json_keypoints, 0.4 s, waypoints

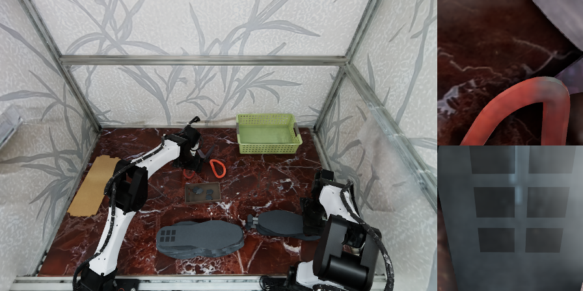R 211 -386 47, 0 -2 -100, -99 14 0, 85. L 482 66 14, 25 -7 -97, -26 -97 0, 81. Camera -124 -59 888, 64 0 -76, 0 -100 0
{"right": {"points": [211.1, -383.9, 166.8, 263.6, -393.1, 47.0, 159.2, -378.5, 46.6]}, "left": {"points": [452.6, 74.6, 130.1, 469.3, 17.8, 14.3, 495.4, 114.9, 14.0]}}

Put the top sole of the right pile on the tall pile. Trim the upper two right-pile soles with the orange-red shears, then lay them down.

{"right": {"points": [208.4, -381.0, 159.1, 260.0, -389.9, 38.9, 155.1, -375.3, 39.4]}, "left": {"points": [452.8, 75.1, 127.4, 468.8, 18.8, 11.1, 494.3, 116.4, 11.2]}}
